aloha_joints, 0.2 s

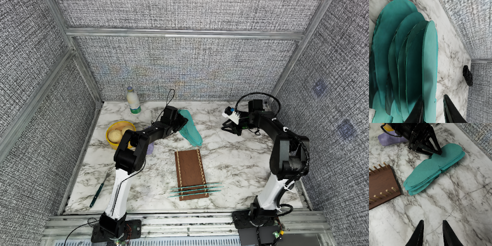R joints -7 105 78 -40 -47 -59, 419 -227 142, 35 70 -63, 89 -45 -1, 25. L joints -28 136 97 4 15 -62, 533 -30 58, 56 -60 -56, 16 -59 79, 25. Camera -123 50 896, 61 -7 -79, -8 -100 3
[-0.488, 2.370, 1.686, 0.061, 0.267, -1.084, 0.27, -0.119, 1.837, 1.365, -0.694, -0.827, -1.034, 0.28]

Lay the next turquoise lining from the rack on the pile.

[-0.442, 2.198, 1.551, 0.045, 0.283, -1.055, 0.28, -0.119, 1.837, 1.365, -0.694, -0.827, -1.034, 0.28]
